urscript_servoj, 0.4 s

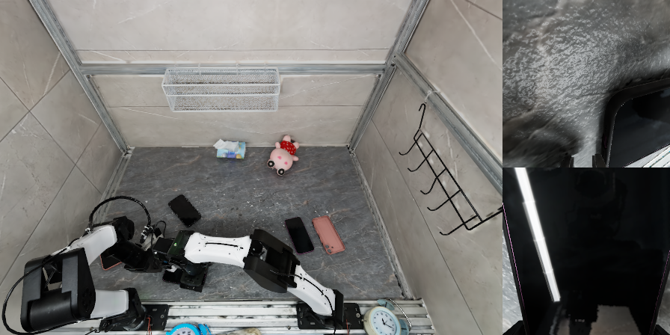R joints 74 131 106 -68 0 -6, 120 112 26, -2 -3 -100, 98 -19 -1, 74. L joints 14 79 33 -59 25 27, 142 269 21, -13 -46 -88, -14 -87 47, 14. Camera -117 -57 888, 64 -1 -77, -1 -100 0
servoj([1.2974, 2.2918, 1.8561, -1.1785, 0.0018, -0.0995]) # right
rq_move(47) # right
servoj([0.2388, 1.3729, 0.5822, -1.0250, 0.4295, 0.4672]) # left
rq_move(216) # left

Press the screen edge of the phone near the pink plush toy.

servoj([1.2974, 2.2917, 1.8561, -1.1751, 0.0018, -0.1007]) # right
rq_move(55) # right
servoj([0.2468, 1.3651, 0.5846, -1.0323, 0.4818, 0.4880]) # left
rq_move(220) # left
